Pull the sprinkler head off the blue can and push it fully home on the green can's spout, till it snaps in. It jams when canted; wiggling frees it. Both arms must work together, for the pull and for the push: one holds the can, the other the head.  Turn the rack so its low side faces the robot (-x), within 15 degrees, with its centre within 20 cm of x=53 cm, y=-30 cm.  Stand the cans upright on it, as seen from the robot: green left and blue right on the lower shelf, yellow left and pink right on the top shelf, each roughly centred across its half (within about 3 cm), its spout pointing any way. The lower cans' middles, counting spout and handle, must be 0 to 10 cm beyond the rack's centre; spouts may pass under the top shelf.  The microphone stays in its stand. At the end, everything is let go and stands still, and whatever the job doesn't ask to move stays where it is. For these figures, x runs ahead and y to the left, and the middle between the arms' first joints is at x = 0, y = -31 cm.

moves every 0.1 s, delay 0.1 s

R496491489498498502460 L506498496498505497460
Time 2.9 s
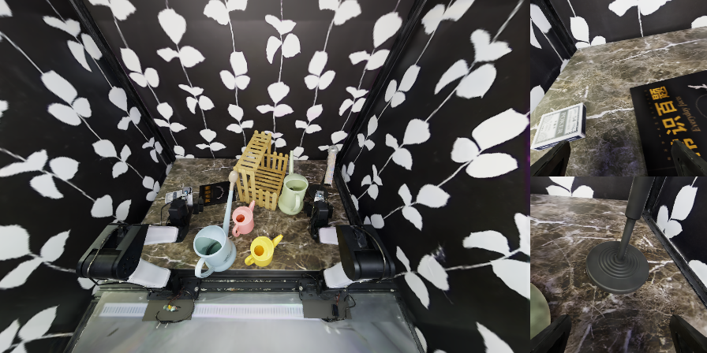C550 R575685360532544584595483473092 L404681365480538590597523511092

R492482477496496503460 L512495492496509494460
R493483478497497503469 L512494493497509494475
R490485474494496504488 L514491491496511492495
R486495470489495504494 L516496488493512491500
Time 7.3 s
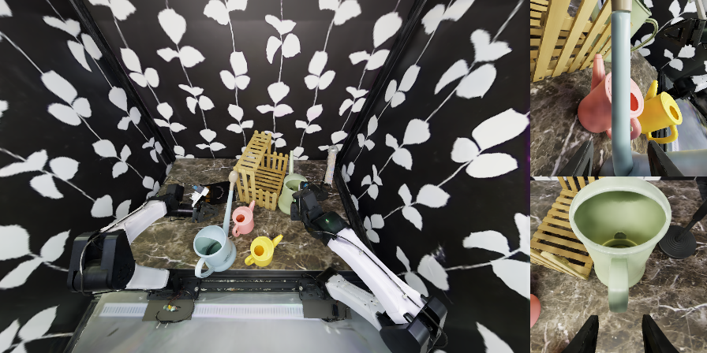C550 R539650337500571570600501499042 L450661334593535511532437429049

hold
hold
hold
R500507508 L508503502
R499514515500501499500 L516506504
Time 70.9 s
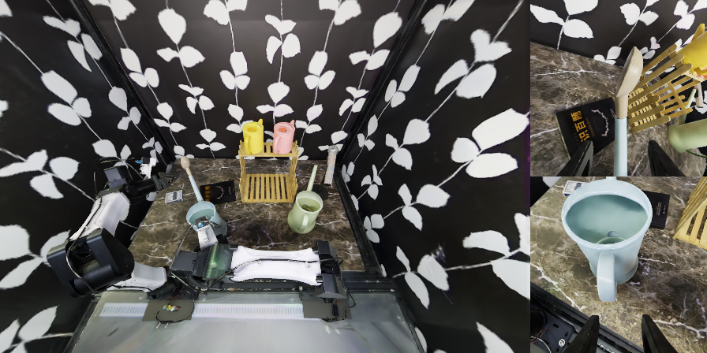C550 R455648298469572562590500544041 L401640367561535571572438469050

R488500497
R489498499502498501500
R489498499502498502500
R489499499502498502500
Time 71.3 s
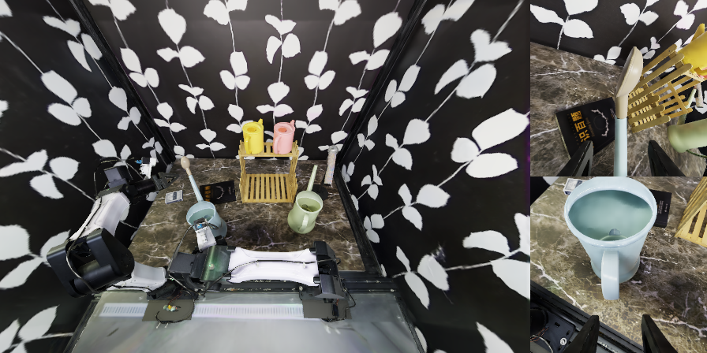C550 R454648297469573562590500544041 L401640367561535571572438469050

R491500499502498501500
R492498500
R495497501
R497496501
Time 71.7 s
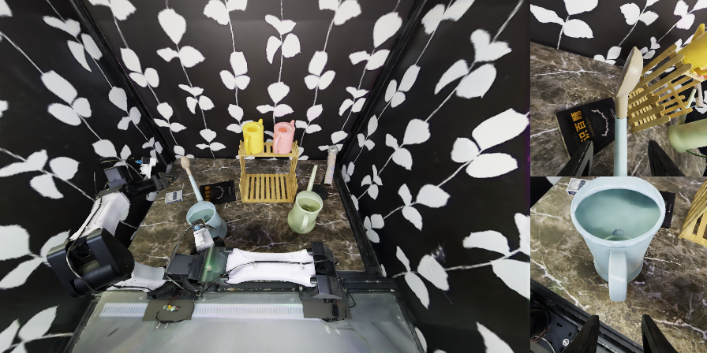C550 R452649297468572561589500546041 L401640367561535571572438469050

R499498501
R500498501
hold
hold
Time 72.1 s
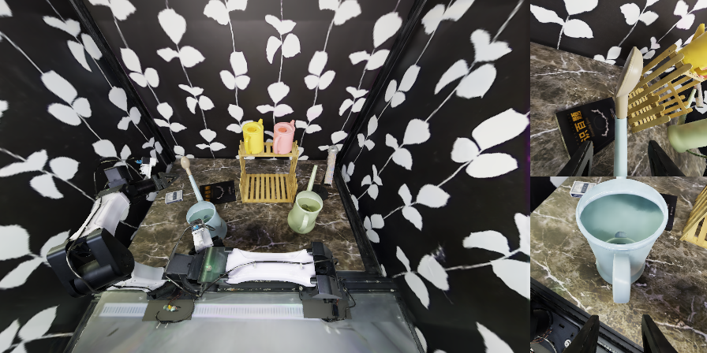C550 R451648297467572562589501546041 L401640367561535571572438469050

hold
hold
hold
R498507507 L506502507499500501500
R496513513 L513505514
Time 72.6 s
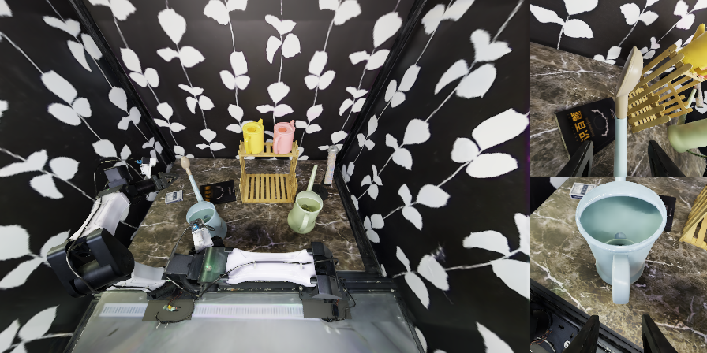C550 R451648297467571562589500546041 L401640367561535571572438469050

R494518517 L517508521
R495522517500500498500 L515509523
R495523515 L509509522
R496519510 L504506517500497501500
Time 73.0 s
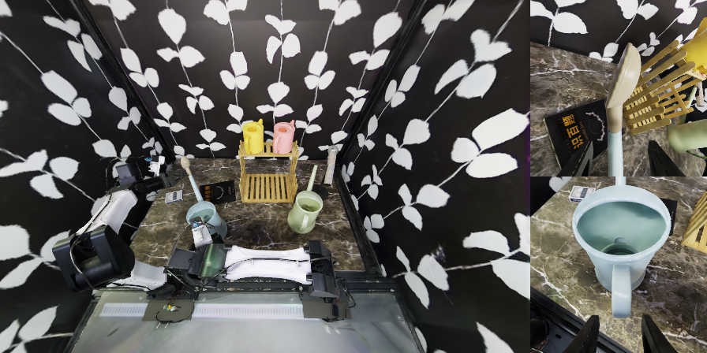C550 R449650301467570563589500546041 L407642371562536569571438468050

R497516508 L503503516501497501500
R498515508 L503502514501497501500
R498516507 L503502513
R499517507 L503503512
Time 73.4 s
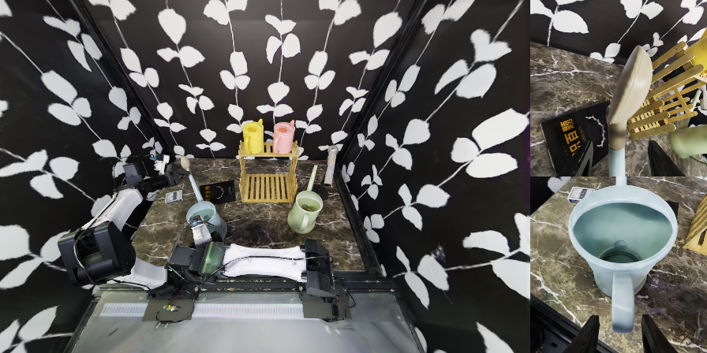C550 R448652303467569564589500546041 L410644375561537570572438470050

R499518506 L502503512
R499518506 L503504511
R499517505 L502504511
R500516504 L501502509
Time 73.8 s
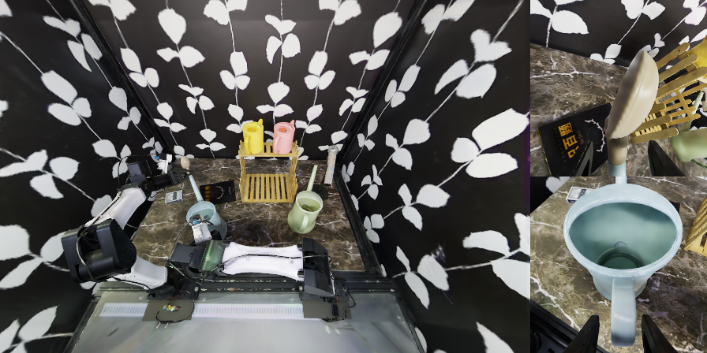C550 R447654305467569564589500546041 L411645377561537570572438470050

R501514503 L499501507
R502512502 L498500505
R502512501 L498499504
R503512501497500499500 L499500504
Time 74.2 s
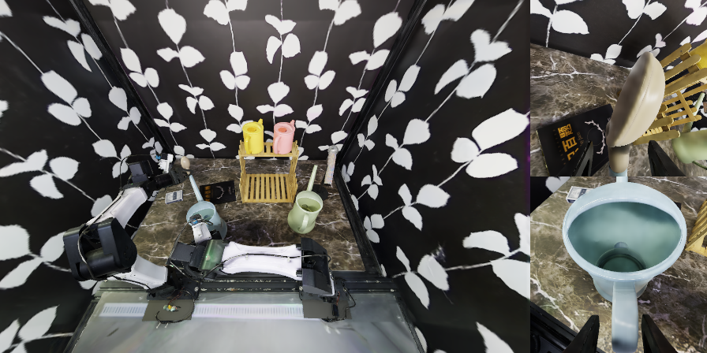C550 R446655305467569564589500546041 L412645378561537570572438470050

R502510501 L499500503
R501506501 L500501502
L500501501
hold
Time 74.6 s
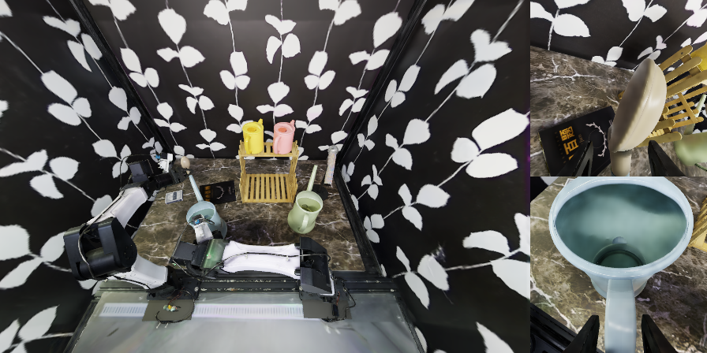C550 R447657306467571563589500546041 L411645379560537571573439470050

hold
hold
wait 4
R501500500501500500460 L500500500500501500460
R501499500501500500460 L500500500500501500460
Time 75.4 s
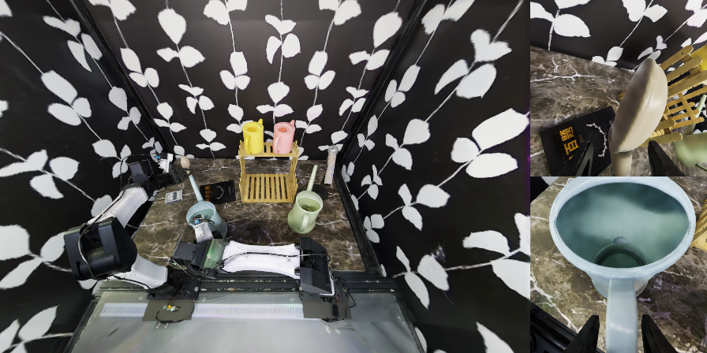C550 R447658305467571562588500547030 L411645379560537571573439470041

R500499500501500500481 L498496504502500501469
R500499500500500500483 L495493509504499502485
R501499500500500500483 L492489513505498503486
R500499499500500500483 L490486517507498504486
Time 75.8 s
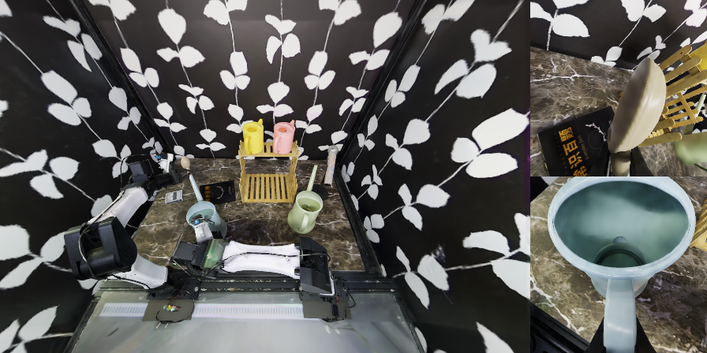C550 R447658306467571562589500547018 L412645379561536571572438469015

R500499499 L488482520508497505486
L486480521510496506490
R500499497 L484477521512496508490
R500499496 L481475521514495510490
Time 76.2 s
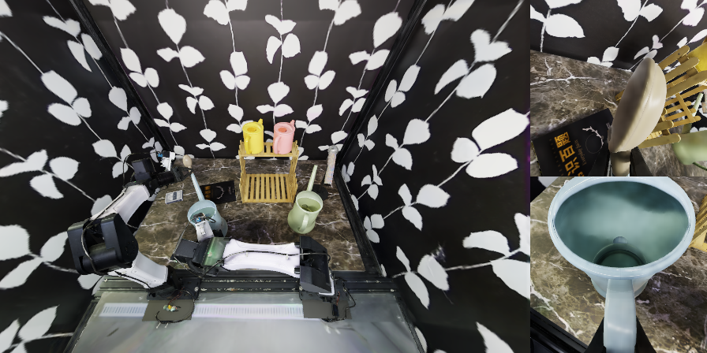C550 R447658307468571563589500545018 L413645382563535569571438467015

R500499496 L480475521514494510490
R500499495 L478475522512493508490
R500500494 L477474523511492506490
R500500494 L476474523510491505490
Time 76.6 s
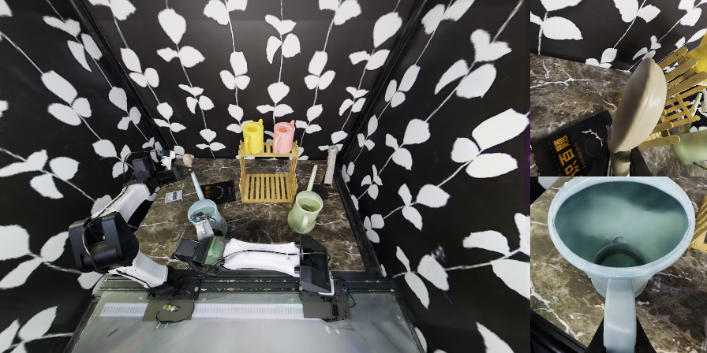C550 R447658308468570563589501545018 L413644383564534569571438465015

R500500493 L477475521512491508490
R500499494 L479478517513493510490
R500499497 L485481512510496507490
L488482510508497504490
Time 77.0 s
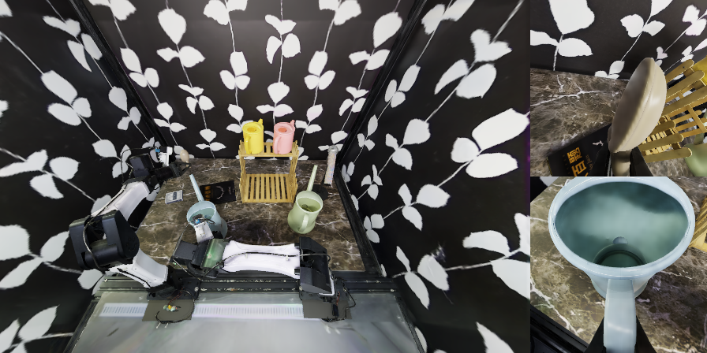C550 R447658306467571563589500546018 L409641388557533575576445466015

L489483508506498503490
L491484507506498503490
L491485505505498503490
L491486504505498502490
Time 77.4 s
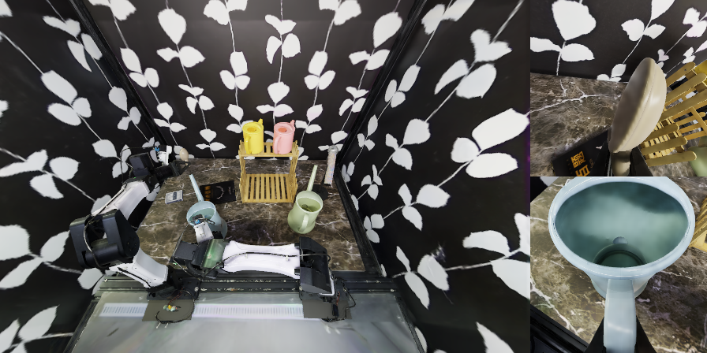C550 R447658306468571563589500546018 L408640389556532576577446466015

L492486504505499502490
L493487504504499502490
L496490503503500502490
L499496501
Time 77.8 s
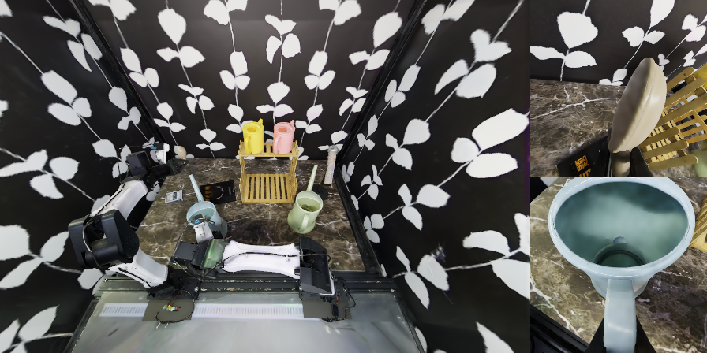C550 R447658306468571563589500546018 L406637390555530578578448465015

hold
L500503499
L500503499
L500503499
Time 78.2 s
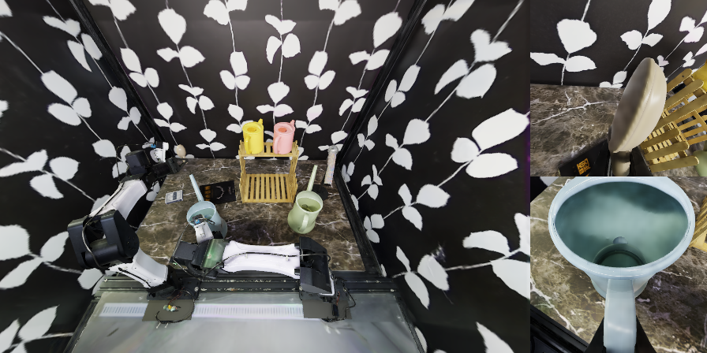C550 R447658306468571563589500546018 L406636390555530578579450464015

L501503499
L501503499
L501502499
L501502499
L501502499
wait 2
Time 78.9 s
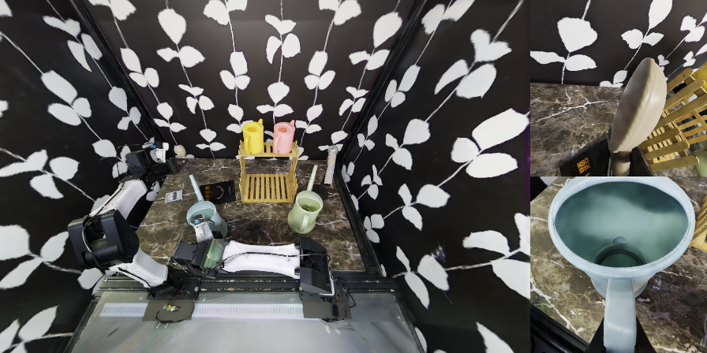C550 R447658306468571563589500546018 L406637390555530578579450464015

hold
R497489504503502504490
R494479508506503508490
R500470506506505507490
R506461505506506507490
R519457502506510507490
R530456499506513508490
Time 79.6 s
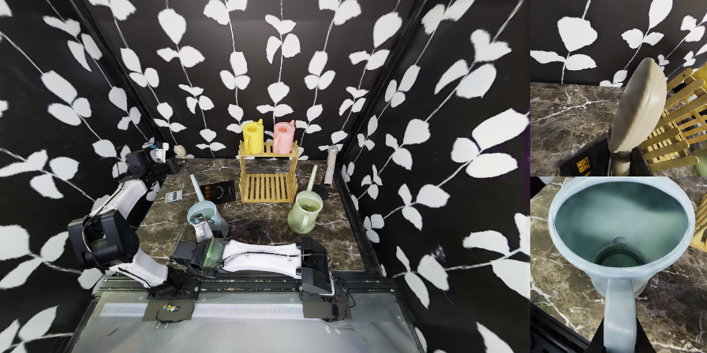C550 R449656306469572562589499545018 L406637390555530578579450465015

R533460499507513508490
R537464500508515507490
R540470502508516505490
R544474502508517503490
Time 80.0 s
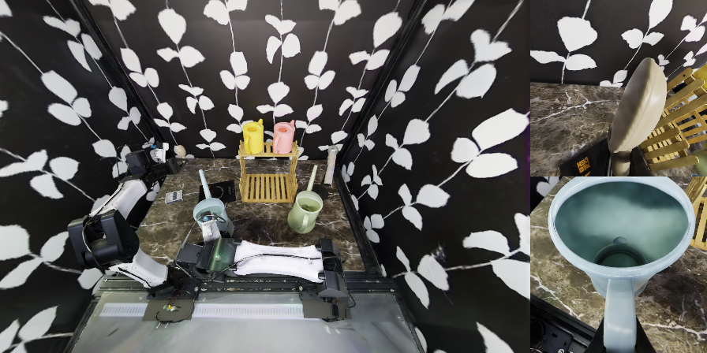C550 R458646302471571564592504538018 L406637390555530578579450465015

R533481505508513502490
R535481507508513502490
R539481509508514502490
R545480509507515502490
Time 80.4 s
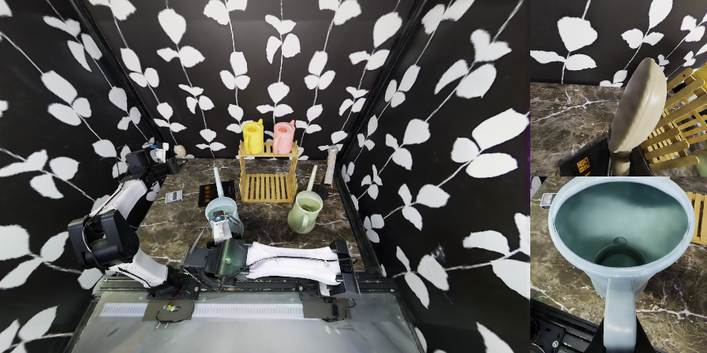C550 R470642300479573565596503528018 L406637390555530578579450465015

R547482515506515502490
R547487523505515501490
R541492527504514501490
R537499533501513499490
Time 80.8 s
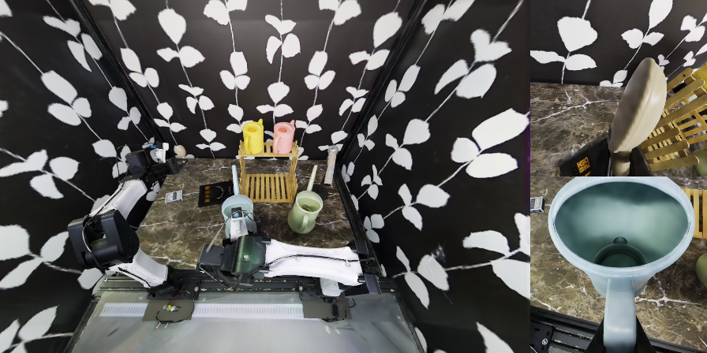C550 R483638302485574565598504518018 L406637390555530578579450465015

R533505534498510498490
R527506530498507498490
R525503531498505497490
R520498530498503498490
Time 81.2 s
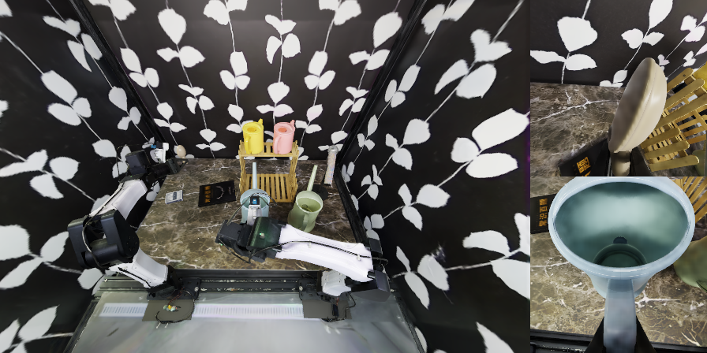C550 R495640311494579561600503506018 L406637390555530578579450465015

R518496529499502498490
R511495522
R506493519503500499490
R504492519503500499490
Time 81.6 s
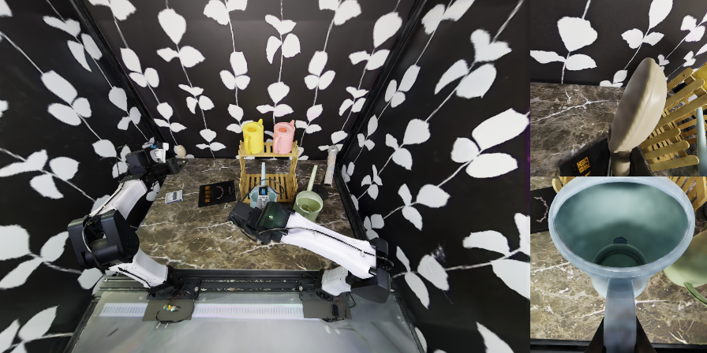C550 R501641318499583556600500502018 L406637390555530578579450465015

R505491521503500500490
R505490522504501500490
R503492520505501500490
R501492518505501500490
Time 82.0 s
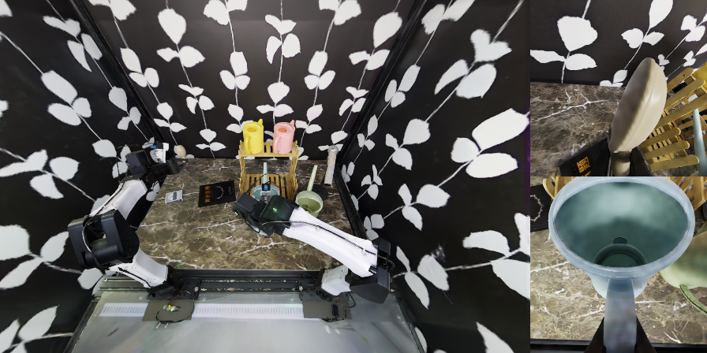C550 R504641321499585553600500502018 L406637390555531578579450465015

R500492518505501500490
R500491519505501500490
R500492519505501499490
R499494517506501499490
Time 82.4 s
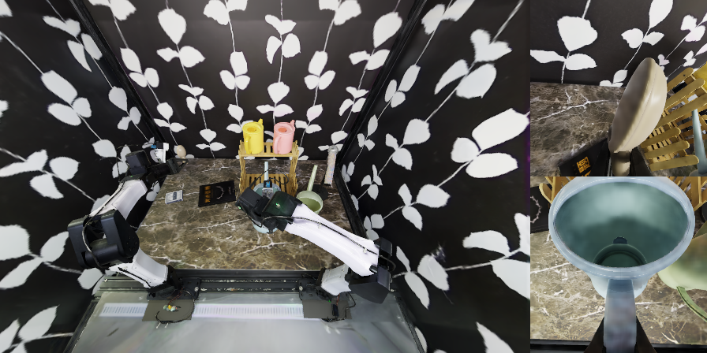C550 R505640323499586551600500501018 L406637390555531578579449465015

R497496514506501499490
R496498513506501499490
R496498513506501499490
R496497513506501499490
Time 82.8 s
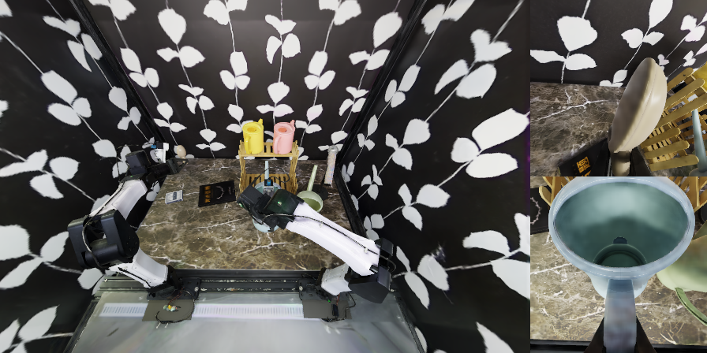C550 R506639324499586551600500502018 L406637390555531578579449465015

R496497513506501499490
R496497513506502499490
R497496511506502500490
R499495508505502500490
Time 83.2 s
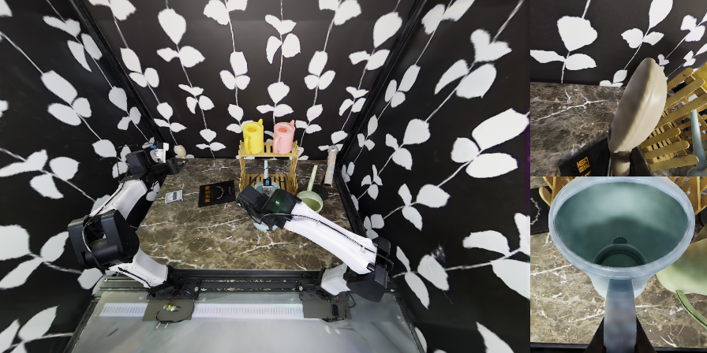C550 R505640325500585552600499502018 L406637390555531578579449465015

R500495505503501501490
R501496503
R501498501
hold
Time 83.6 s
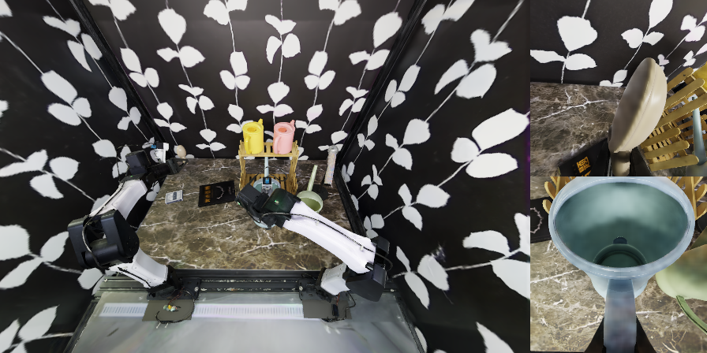C550 R504639327500583555600499501018 L406637390555531578579449465015

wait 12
R505498509499501500490
R509496520
R513493529499502500490
R511494532498501499490
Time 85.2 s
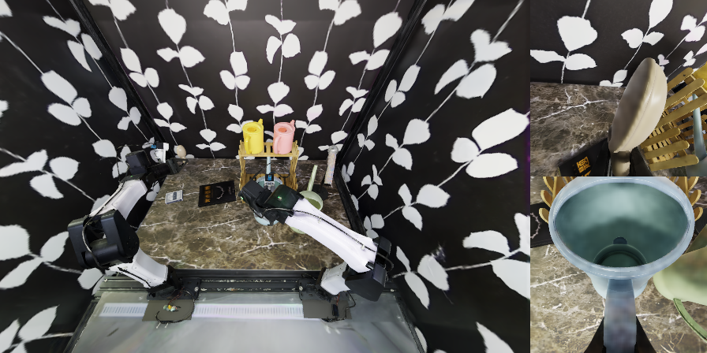C550 R507637331501583556600500498018 L406637390555531578579449465015

R507498532498500499490
R505502532497499498490
R506506531499499498490
R505506533502499499490
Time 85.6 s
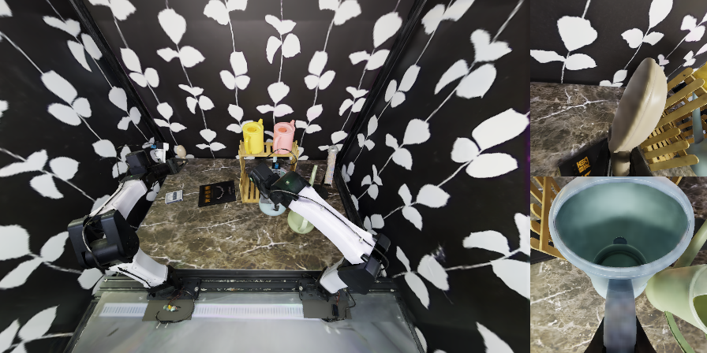C550 R513634341504583556600499494018 L406637390555531578579449465015

R505510530506499499490
R503514529509499500490
R502521521511499500490
R503519515515500501490
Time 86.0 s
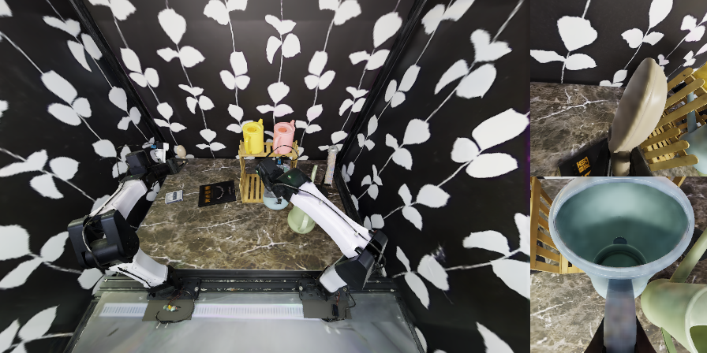C550 R516638349506581558600497494018 L406637390555531578579449465015

R504513517518501503490
R504509522521501504490
R503507531520501504490
R504507537518502503490
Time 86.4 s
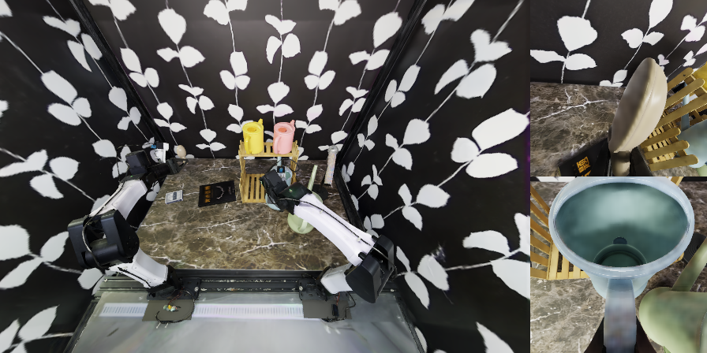C550 R519647351506575565600497494018 L406637390555531578579449465015

R503503539515501503490
R501501538512501503490
R499502536507501502490
R497505533503500501490
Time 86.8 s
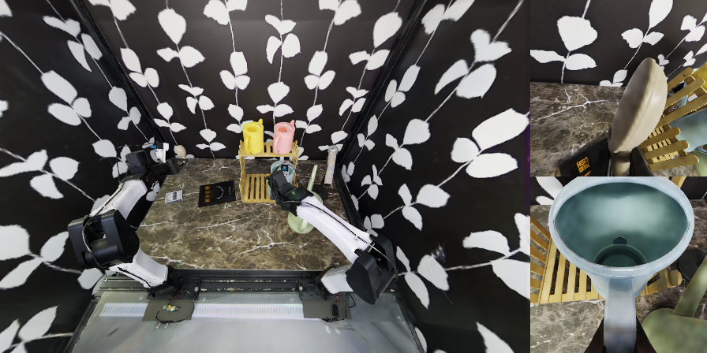C550 R522649359506568573600499492018 L406637390555531578579449465015

R495504525
R495498522499500502490
R495494519498501502490
R496495516498501502490
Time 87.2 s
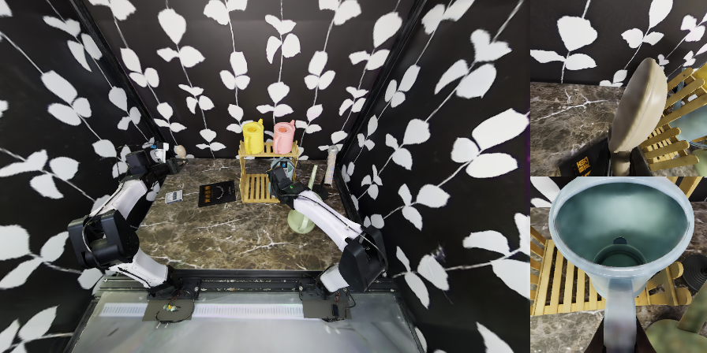C550 R522649367507569572600499491018 L406637390555531578579449465015

R497503510
R499511505497499502490
R498513506
R498514507
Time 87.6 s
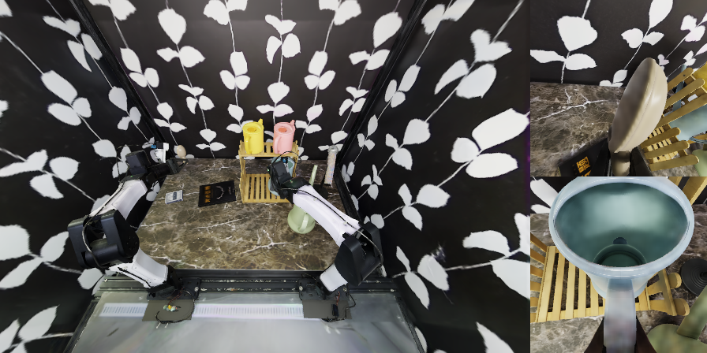C550 R523648369507569572600500490018 L406637390555531578579449465015

R495516506
R494516506
R494515506
R494513505
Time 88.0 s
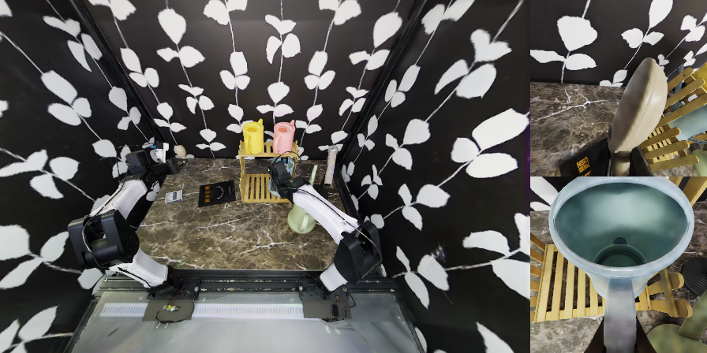C550 R523650369507570571600500491018 L406637390555531578579449465015

R495511505
R495510505
R495510505
R495510505
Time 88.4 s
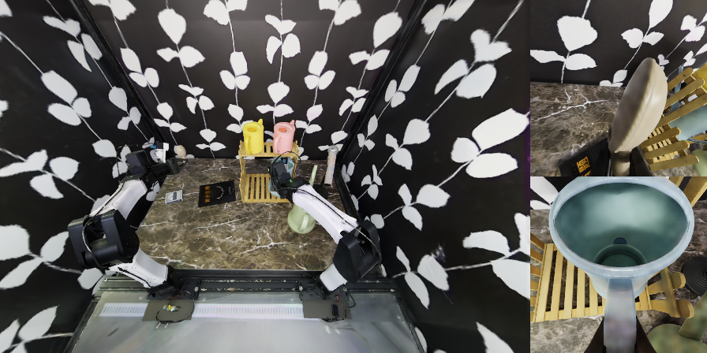C550 R522651369507570571600500491018 L406637390555531578579449465015

R495509504
R496505503
R497504501
R498504499
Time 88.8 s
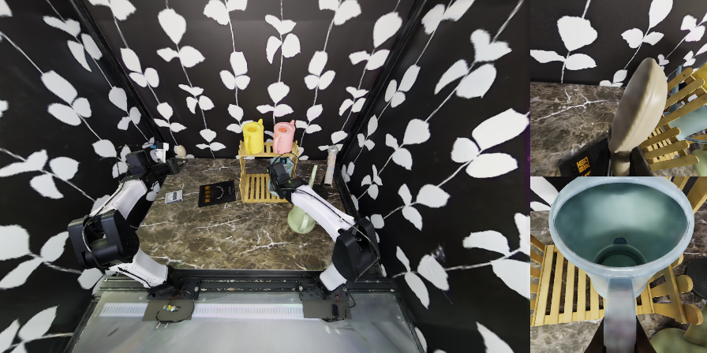C550 R522652371506570571600500491018 L406637390555531578579449465015

R498504499
R499503498
R500503498
R500503498
R500503499
R500503498
R500503498
R500503498
R500503498
R500503498
R500502498
R500502498
R500502499
R501502499
R501502499
R501499499500500499524
R501496500502500499524
